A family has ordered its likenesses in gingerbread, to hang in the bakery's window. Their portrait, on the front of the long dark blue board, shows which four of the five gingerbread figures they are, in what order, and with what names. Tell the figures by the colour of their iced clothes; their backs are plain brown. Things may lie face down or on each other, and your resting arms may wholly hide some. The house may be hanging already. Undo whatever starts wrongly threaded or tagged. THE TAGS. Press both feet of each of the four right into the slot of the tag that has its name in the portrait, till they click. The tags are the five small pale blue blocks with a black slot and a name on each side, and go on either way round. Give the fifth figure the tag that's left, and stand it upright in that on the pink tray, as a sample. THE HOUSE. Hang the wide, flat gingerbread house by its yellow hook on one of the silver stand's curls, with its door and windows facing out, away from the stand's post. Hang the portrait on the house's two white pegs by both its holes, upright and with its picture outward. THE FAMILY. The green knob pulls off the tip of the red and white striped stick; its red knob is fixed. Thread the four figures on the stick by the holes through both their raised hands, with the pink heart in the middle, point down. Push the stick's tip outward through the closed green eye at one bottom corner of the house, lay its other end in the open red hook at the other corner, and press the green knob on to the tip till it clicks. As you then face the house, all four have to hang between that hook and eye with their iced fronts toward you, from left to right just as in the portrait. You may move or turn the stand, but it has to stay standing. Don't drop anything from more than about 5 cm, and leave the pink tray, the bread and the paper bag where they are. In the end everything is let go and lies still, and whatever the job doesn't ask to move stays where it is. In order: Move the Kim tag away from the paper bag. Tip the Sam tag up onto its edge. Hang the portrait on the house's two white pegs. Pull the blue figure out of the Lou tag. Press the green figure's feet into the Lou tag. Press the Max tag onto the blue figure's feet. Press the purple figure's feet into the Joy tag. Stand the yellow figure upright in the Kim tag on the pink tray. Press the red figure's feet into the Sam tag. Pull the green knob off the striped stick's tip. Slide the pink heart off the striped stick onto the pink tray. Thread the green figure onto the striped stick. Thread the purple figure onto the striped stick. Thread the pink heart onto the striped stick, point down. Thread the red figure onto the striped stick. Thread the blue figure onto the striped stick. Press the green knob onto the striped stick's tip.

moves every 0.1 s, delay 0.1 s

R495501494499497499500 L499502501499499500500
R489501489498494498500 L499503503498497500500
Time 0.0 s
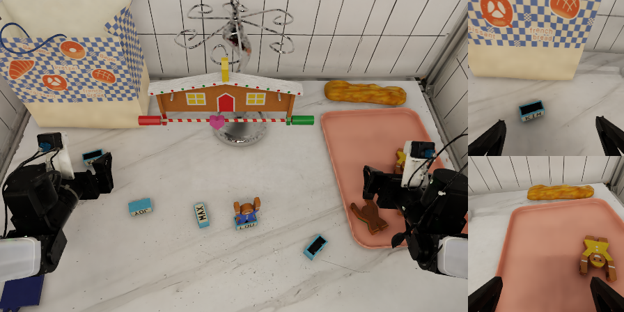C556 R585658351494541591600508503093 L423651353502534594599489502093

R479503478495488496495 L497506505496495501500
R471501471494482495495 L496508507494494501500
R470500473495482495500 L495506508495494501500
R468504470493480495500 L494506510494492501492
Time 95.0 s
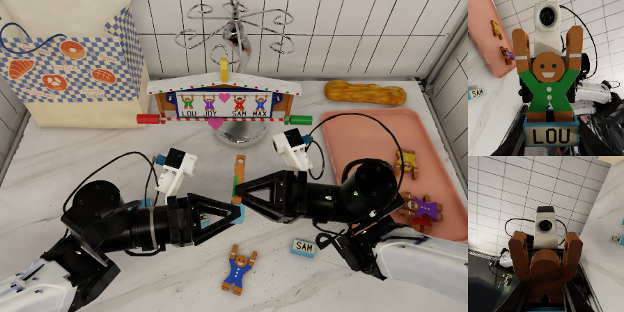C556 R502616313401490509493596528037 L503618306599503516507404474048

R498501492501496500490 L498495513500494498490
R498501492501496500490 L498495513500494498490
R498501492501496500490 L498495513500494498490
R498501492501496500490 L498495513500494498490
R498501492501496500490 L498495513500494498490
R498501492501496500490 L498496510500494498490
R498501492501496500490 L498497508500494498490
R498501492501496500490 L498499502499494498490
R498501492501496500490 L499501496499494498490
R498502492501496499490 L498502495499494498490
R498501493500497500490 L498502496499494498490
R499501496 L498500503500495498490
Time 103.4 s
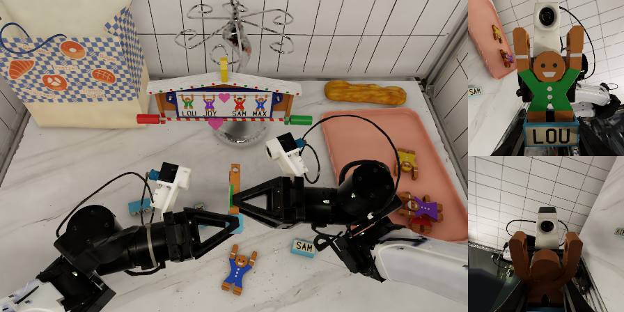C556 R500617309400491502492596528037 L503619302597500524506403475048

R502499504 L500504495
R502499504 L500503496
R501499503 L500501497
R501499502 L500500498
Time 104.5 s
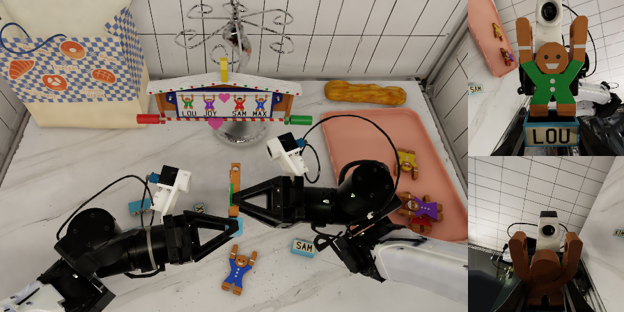C556 R500617310400491503493596528037 L503620301597500523506403475048

L498498502
L498498503
L498497505499499499490
L498498506
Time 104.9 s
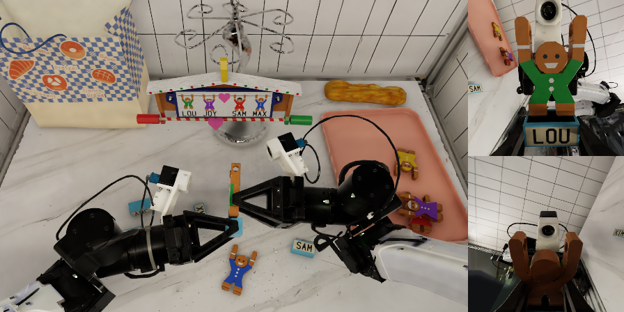C556 R500617310400491503493596528037 L503620301597500522505403476048

L498497507
L499497506
L500496505
L500496505
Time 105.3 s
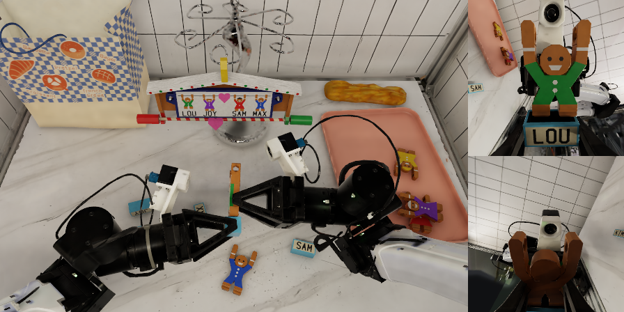C556 R501617310400491503492595529037 L502620302597500523505403477048

L500496505
L500496505
L500495505
L500495504
L500494503
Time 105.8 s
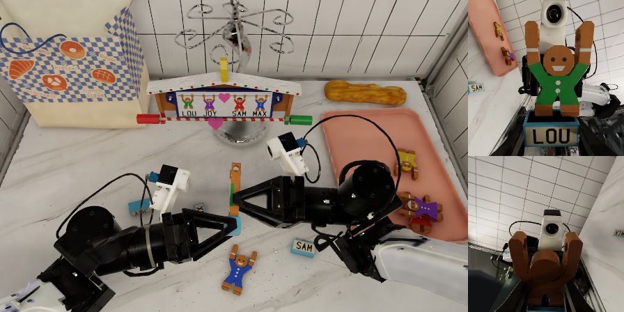C556 R501617310400491503492595529037 L502620302597500523506403477048

L501495503
L500496502
L500498502
hold
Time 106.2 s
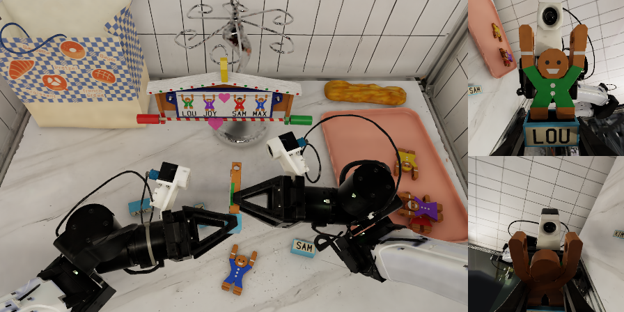C556 R501617310400491503492595529037 L502619303597499523505403477048

hold
L500499500
L500500500501500501490
L501500499
L502500498502501503490
L502500499502500503490
L501500501502500503490
hold
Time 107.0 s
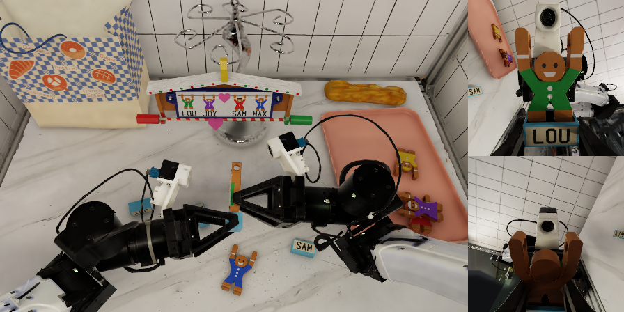C556 R501617310400491503492595529037 L503619303597500523506403476048

hold
L500502499
L500502499
L500501499
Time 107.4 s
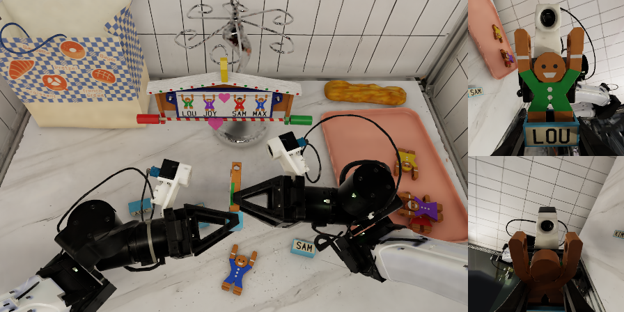C556 R501617310400491503492595529037 L503619303597501523507403475048

L500501499
hold
hold
hold
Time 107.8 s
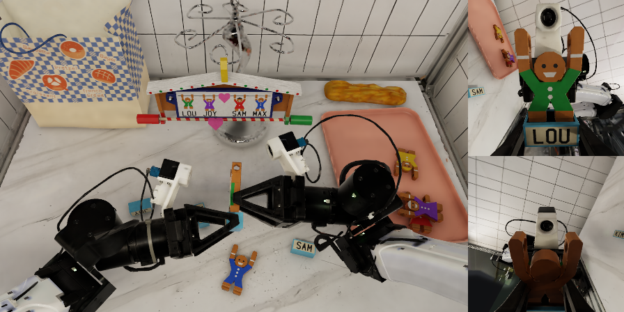C556 R501617310400491503492595529037 L503619303597502523508404475048

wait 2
L500500501
L500499502
L500498507
L500497510
L500497510500500499490
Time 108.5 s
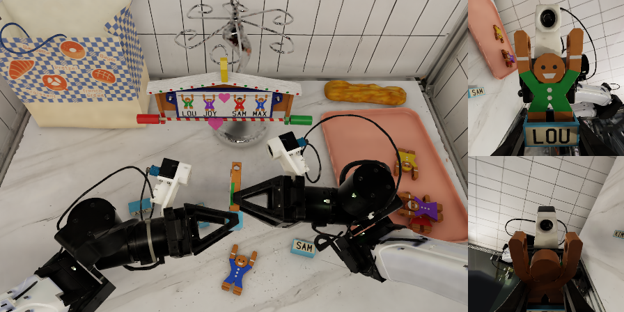C556 R501617310401491504492595529037 L503619304598502522508404475048

L501497511
L500496512
L500495514501497498490
R499500498 L499495513501497498490
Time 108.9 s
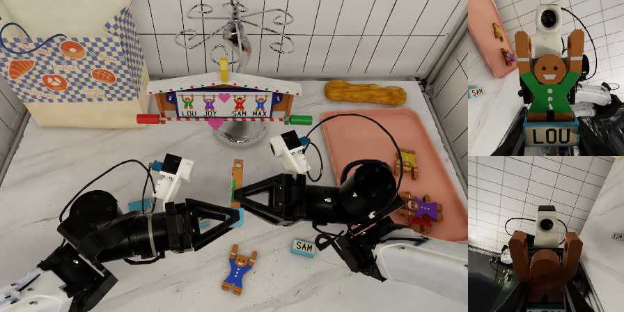C556 R501617311401491505493595529037 L503619305598502520507403475048

R499500497 L499495513501497498490
R499500498 L499494513501497498490
R499500498 L499494513501497498490
R499500498 L499494512502496498490
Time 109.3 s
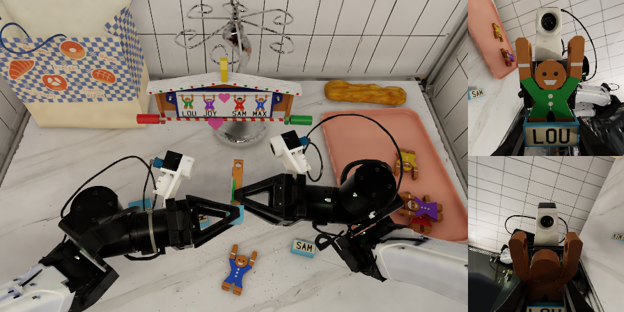C556 R501617311401491506493595529037 L503618306598502519507403475048

R499500497 L499494512502495498490
R499500497 L499494512502495498490
R499500498 L499494512502495498490
R499500498 L499494512502495498490
R498500497 L499494511501495498490
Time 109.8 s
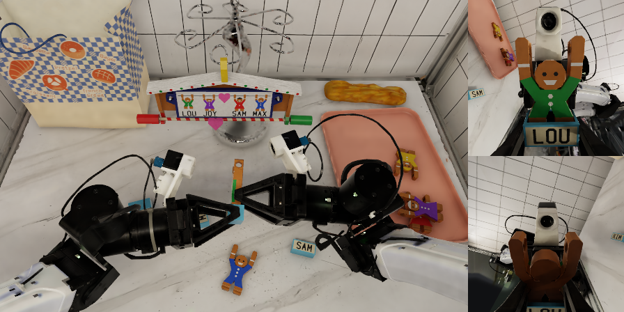C556 R501617312401491506493595529037 L503618306598502519507403475048

R498500497 L498494510501495498490
R498500496 L498494509501496498490
R498500496 L498495509501496498490
R498500496 L498495508501496498490
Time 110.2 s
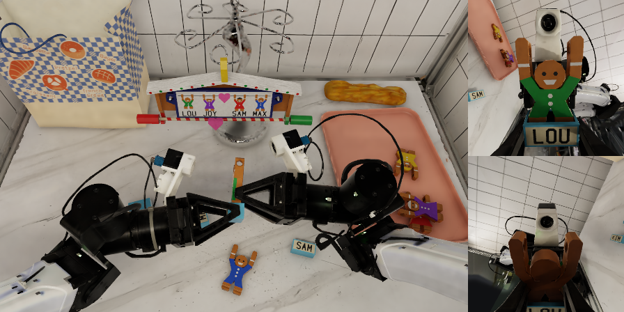C556 R502616312401491508493595529037 L503618307598501519506404474048

R498501494 L499495507501496499490
R498501494500497500490 L498495506501496499490
R498501494500497500490 L498496506501496499490
R498501494500497500490 L499496506501496499490
R498501494500497500490 L499496506501496499490
R498501494500497500490 L499496506501496499490
R498501494500497500490 L499496506501497499490
R498501494500496500490 L499496506501497499490
R498502494500496500490 L499496506501497499490
R498502493500496499490 L499496505500497499490
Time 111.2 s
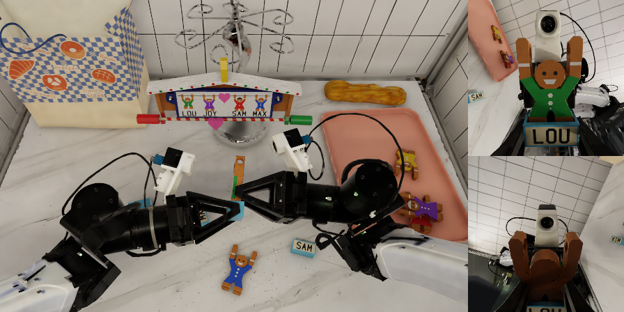C556 R502616313401490508493595529037 L503618307598501520506404474048

R498502493500496499490 L498497505500497499490
R498502493500496499490 L498497505500497499490
R498502493500496499490 L499497505500497499490
R498502493500496499490 L499497505500497499490
R498502493500496499490 L498497505500497499490
R498502493500496499490 L498497505500497499490
R498502493500496499518 L499497505500497499490
R498502493500496499518 L499497505500497499490
R498502493500496499517 L498497505500497499490
R499502494500497500500 L499500503
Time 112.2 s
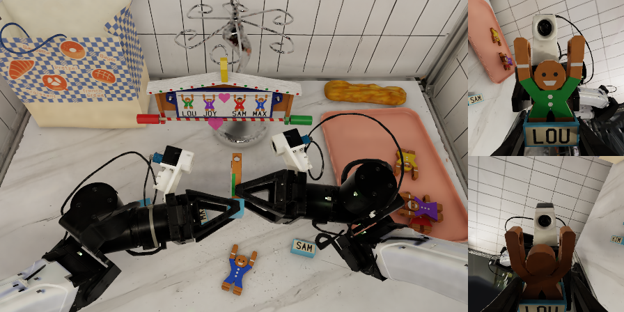C556 R501616313401490508493595529053 L503617308598500520506404473048

R499502494500497500500 L499501503
R499502494500497500500 L499501503
R502501494501497500500 L499501503
R506499494501497500500 L499501503
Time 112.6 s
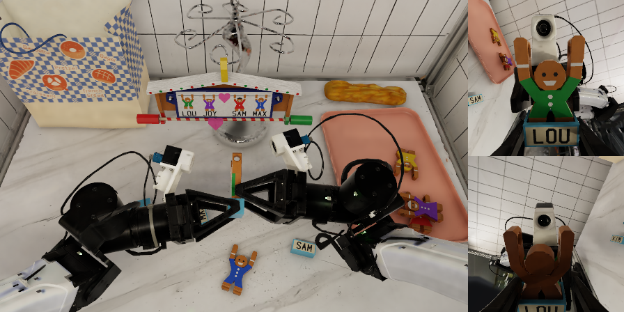C556 R501616313401490508493596528053 L503617308598500521506404473048

R515497493501497499500 L499501503
R524494493501497499500 L499501503
R532492493501497499500 L499501503
R535492502 L501506493500504502490
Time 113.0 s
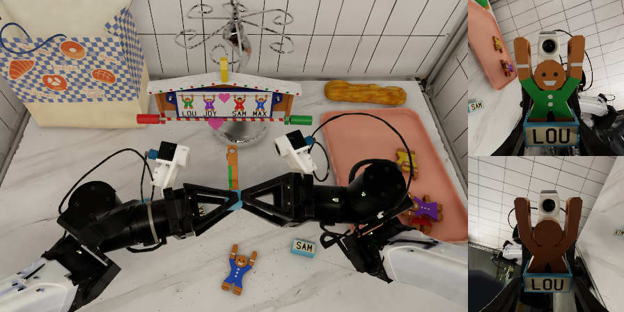C556 R504615308400491500492595529054 L502615312596498528506404473047

R532493513498507501500 L505513482498509503490
R527495519497511501500 L507514478498512504490
R524500525496512498500 L508517477497512507490
R525502531496514496500 L508521477497511510490
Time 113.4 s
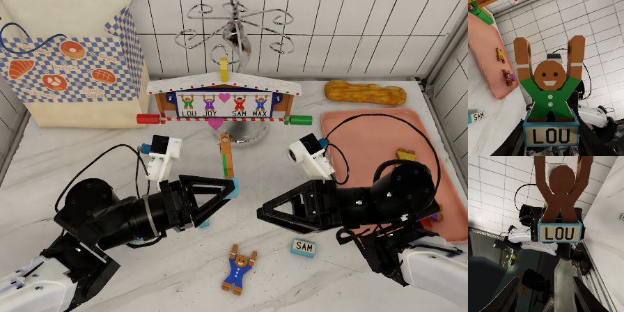C556 R512613304401493492491595530054 L501614314595497533507404473047

R531509540495516491500 L510524476497509515490
R536514546495518487500 L511523476498508518490
R535516545495518486500 L510519478499507518490
R537525542493517483500 L509518482500506519490
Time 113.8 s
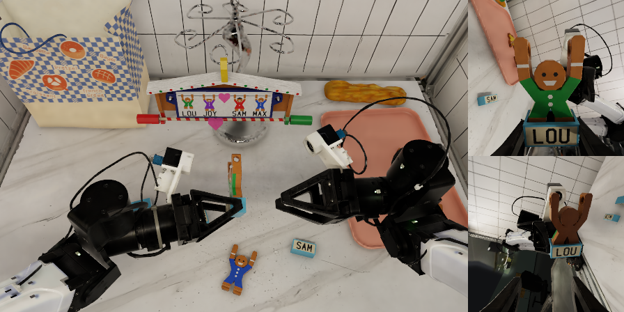C556 R519613310400500496498596529054 L504621310595512528518405476047

R540534539490516480500 L508522484499505520490
R541538537490516478500 L508522483499505520490
R546544536489516475500 L507522483499505520490
R549547532489515472500 L507522483498505521490
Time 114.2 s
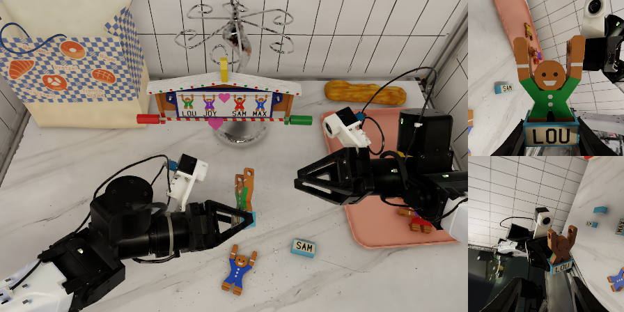C556 R527614319400509503509596527054 L507627307592530526536410477047

R547547525489513472500 L506520484498504519490
R547548520489511471500 L506523484498504520490
R548547518489510470500 L506527484497504521490
R548543520490509470500 L505526484497504520490
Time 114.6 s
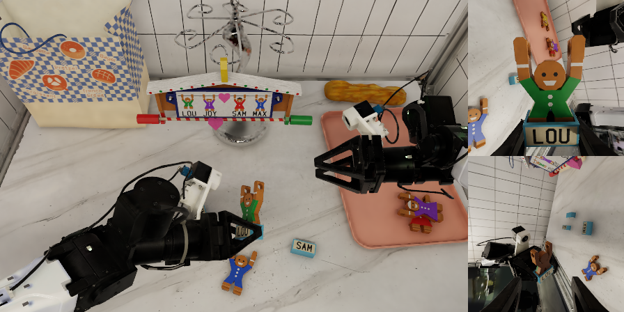C556 R538622329404527512529594519054 L510634303584549525554419477048

R550543520490509470500 L505524484497503520490
R553543520489508469500 L505523484497503521490
R552542519488508471500 L505521485497503520490
R555543519488508470500 L504522485497503520490
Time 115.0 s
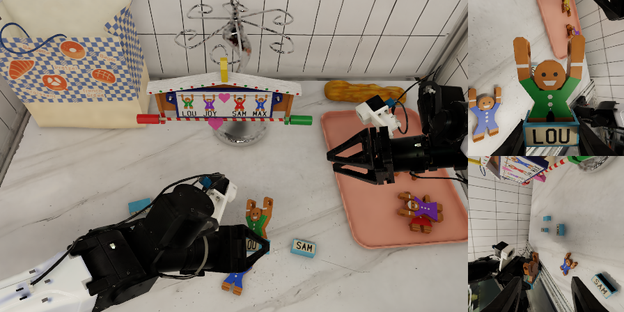C556 R547629337412545515547587514054 L513640300572565523569431477048

R557543518488509470500 L502524484496503521490
R556541516488508471500 L502523484496503520490
R559541517487509471500 L502523484496502520490
R561541517487509470500 L501523484496502521490
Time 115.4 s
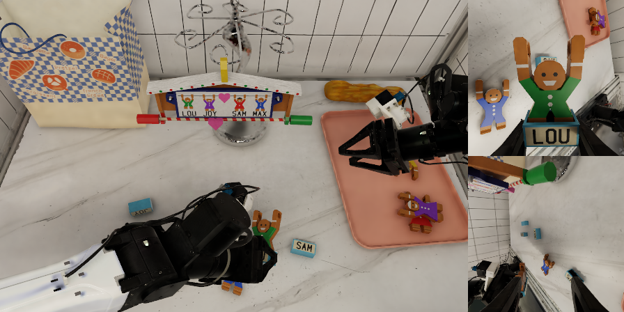C556 R555634343420558517560579509054 L516646298561576522579444477048

R560540515487509471500 L501522484496502520490
R562540514487509471500 L500522484495501521490
R564540513486510470500 L499523483495500521490
R563538512486510471500 L498522483494500520490
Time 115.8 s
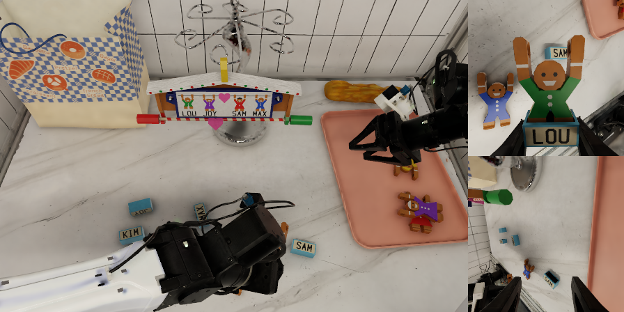C556 R565642351435574517575566504054 L519652295543587522589462476048

R566538511485511471500 L497523483494500521490
R568538511485512470500 L496523483494499523490
R567536509486512471500 L496522483495499522490
R568536508485512471500 L494523482494499522490
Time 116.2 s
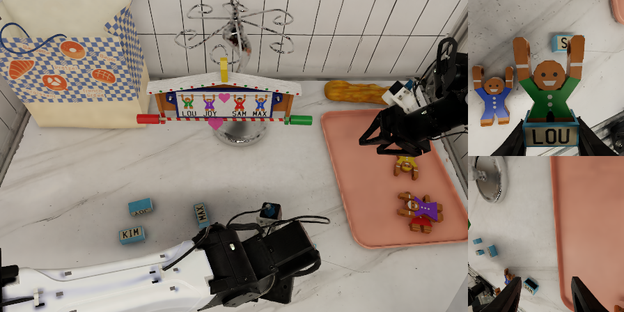C556 R574647358448584516585553498054 L522658293529593521594476476048

R570536508485512471500 L490524481494499523490
R570534507486512472500 L490521483494498522490
R570534504485512472500 L489521484495499518490
R568532501485512473500 L487520486495499514490
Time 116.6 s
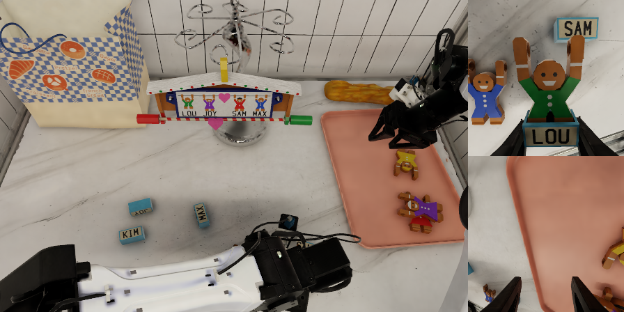C556 R584654366464592515592537492054 L525664290513597519597492476048

R564529500486511474500 L485518488495498512490
R560526496487511476500 L488515489495498510490
R553522490487510480500 L490511489496499508490
R551519489488509481500 L491510489496499506490
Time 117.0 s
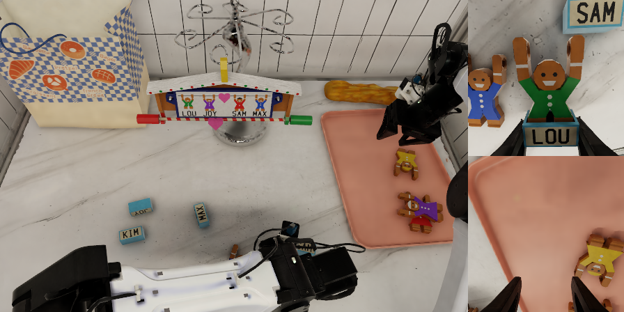C556 R592659371478597512596524487054 L523669289505598519597499477048

R549518489489509482500 L491511490496499505490
R548518489489509483500 L491513491495499505490
R547519488489509484500 L491515490495499505490
R547518488489509484500 L490517490495499505490
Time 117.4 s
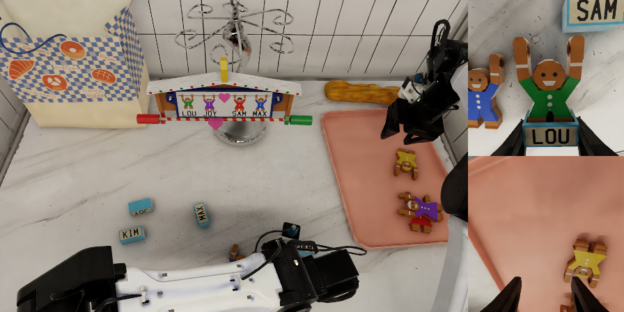C556 R595661373484598511597517485054 L524670289505598519597500477048

R545518487490509485500 L489516490495499505490
R543516486490508486500 L489516490495499505490
R541514484491508487500 L489517490495499505490
R539513485491508488500 L489515490495499505490
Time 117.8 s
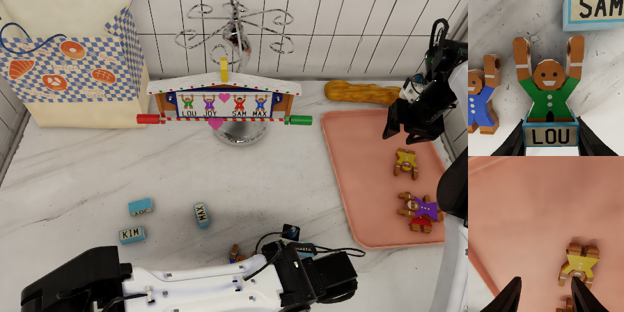C556 R597662374488599510598514484054 L524672289505598519597500477048

R539513484491508489500 L488513490495499505490
R538513484491508489500 L489511490495499505490
R538513485491508489500 L488510490495499505490
R534513486492506489500 L488510490495499506490
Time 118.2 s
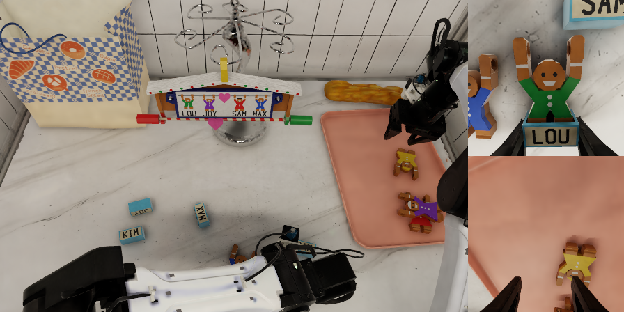C556 R599663373489599508598513482054 L524673289505598519597499477048

R525508489494504490500 L488510490495499506490
R515502493496501492500 L489508490495500505490
R508500496498500494500 L491506491496500504490
R504500498499500496500 L494503493497500503490
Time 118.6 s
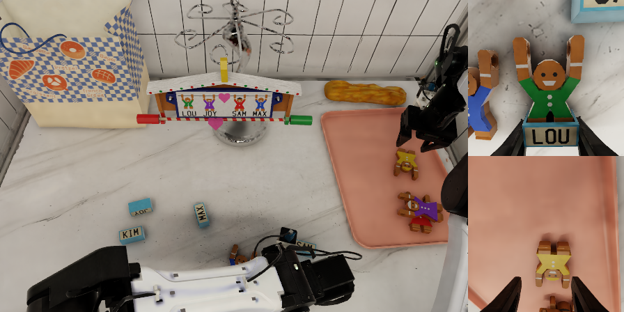C556 R606665370495600503597505477054 L523675289503598518597501477048

L494503493497500503490
L494503493497501503490
L494503494497501503490
R499499502 L494502494498501503490
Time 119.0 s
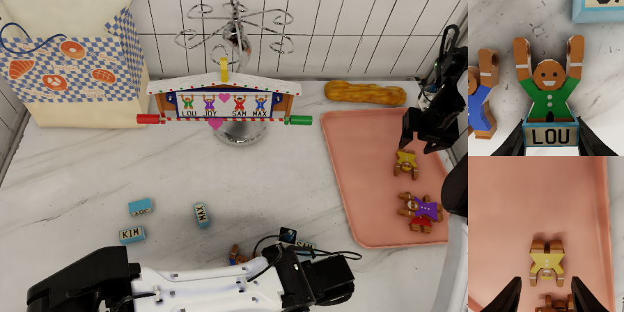C556 R608666369498600501597502476054 L523675289503598518598501478048

R499498502 L494502495498501503490
R499497502 L494502495498501503490
R499496502 L494502495498501503490
R499495502 L494502495498501503490
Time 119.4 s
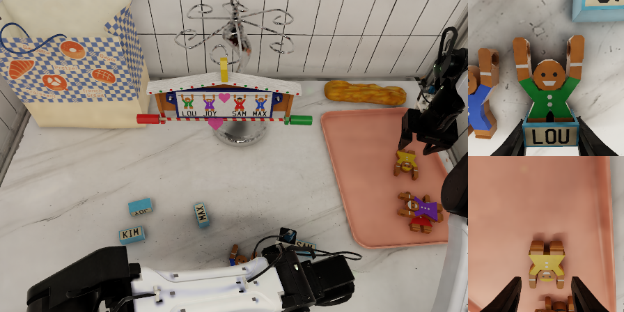C556 R608667369498600501597502476054 L523675288503598518598501478048

R499495502 L494502496498501502490
R499495501 L495502496498501502490
R500495501 L495502496
R500496501 L495502497
R500496501 L495502497
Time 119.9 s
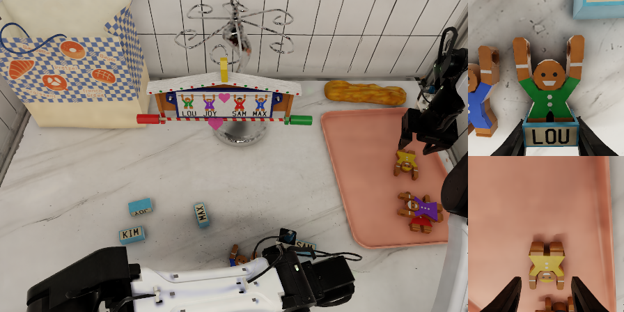C556 R608667369498600502597502476054 L522675288502598518598502478048

R500496501 L496502497
R500496501 L496502497
R500496501 L496502498
R500497500 L496502498
L496502498
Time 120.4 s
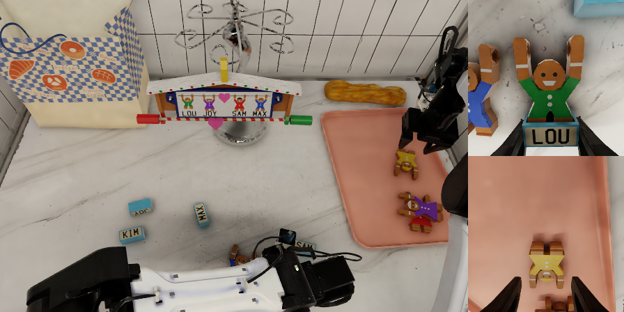C556 R608666369498600502597502476054 L522675288502598517598502478048

L496502498
L496502498
R500502500 L496502498
R500503500 L496502498
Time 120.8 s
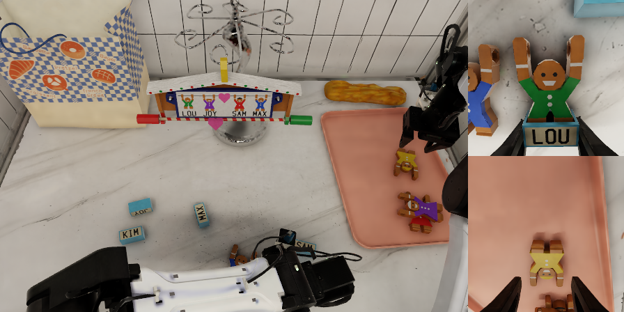C556 R608665370499600503597502476054 L522675288502598517598502478048

R500503500 L496503498
R500502500 L496502498
R500502500 L496502498
R500502500 L496502498
R500502500 L496503498499500502520
R500502500 L496502498499500502520
R500502500 L496502498499500501518
R500503499 L508498507503500497500
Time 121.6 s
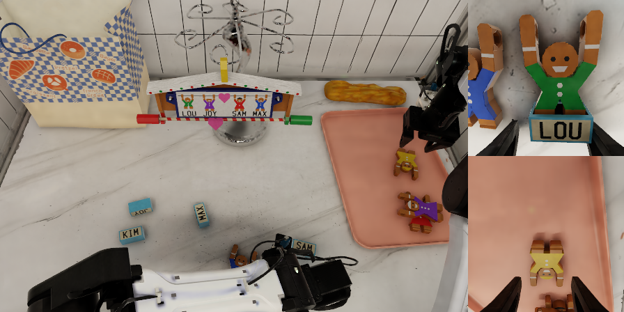C556 R608665370499600504597502476054 L519676285498599513597505477066

R499503499 L508498507503500497500
R499503499 L508498507503500497500
R499508498 L508492507503500497500
R499512498 L508487506503500497500
R500516498 L507474504503500496500
R500515500 L509462504503500496500
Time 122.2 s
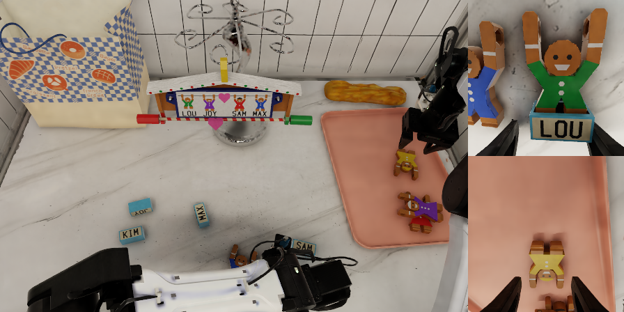C556 R608667369498600502597502476054 L518676285496599513597507477066

R501513503 L508454508502500494500
R501512503 L507449512502501492500
R501509504 L494460521499502492495
R501506503 L486472527497503493495
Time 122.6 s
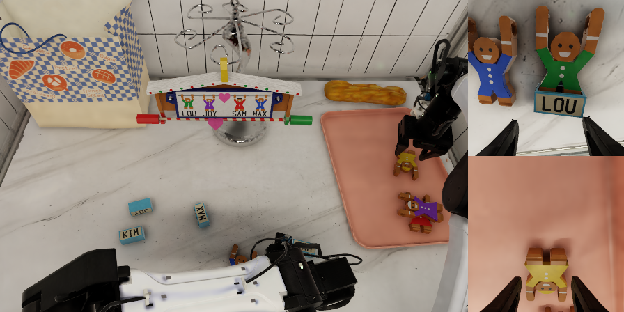C556 R607673368498600500597502476054 L516668283494599509596508475065

R501503504503500499500 L484482531497503494500
R501502503 L485489527497504495500
R501500503 L494489519499505494500
R501500502 L499488517501505493500
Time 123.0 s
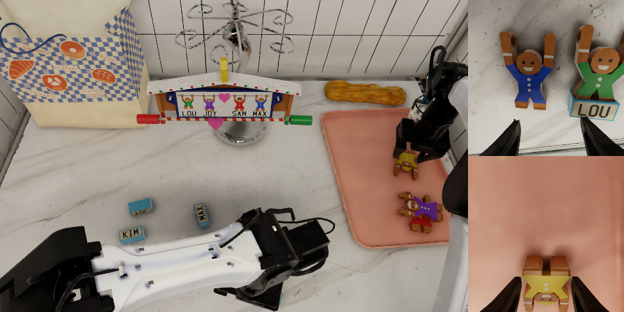C556 R608674369498600501597502476054 L508668290492600501596508474062

R501501501 L501486517502504492500
R500501500 L501486518502503492500
R501500501 L502486518503502492500
R501499502 L503486518504502492500
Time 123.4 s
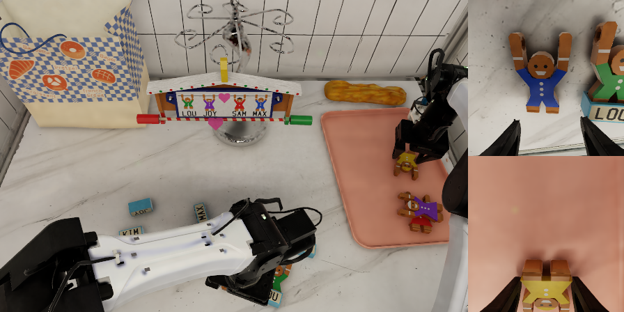C556 R608676369498600501597502476054 L505669291491600496595507470062

R501499502 L503486517504502492500
R501499501 L504485518504501492500
R501499501 L505485518504501492500
L506485516505500492500
